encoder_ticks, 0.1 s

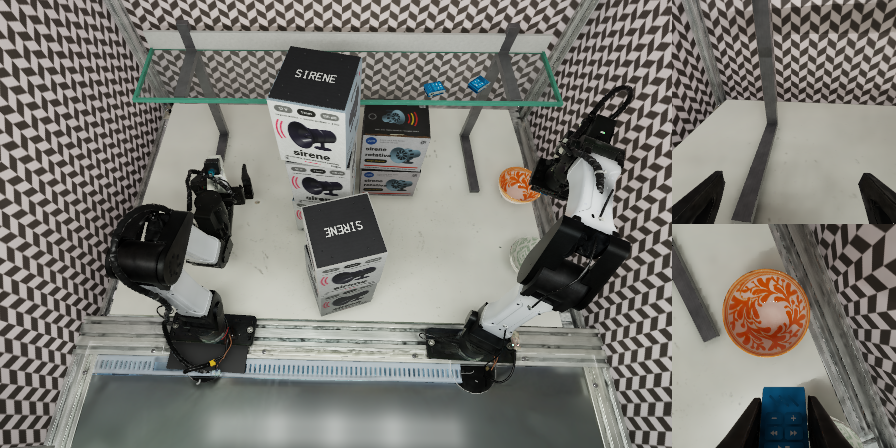R joints -26 94 82 -55 -3 -4, 349 -462 162, 35 -13 -93, -35 -94 0, 28. L joints -3 90 12 73 -12 1, 370 319 128, 98 15 -10, 15 -99 -3, 94. Camera -172 3 919, 46 3 -89, 6 -100 0
1755,3114,2979,1419,2019,2000,28,2010,3068,2187,2875,1913,2058,94

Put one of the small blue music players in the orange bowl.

1789,3145,2893,1647,2029,2035,24,2010,3068,2187,2875,1913,2058,94
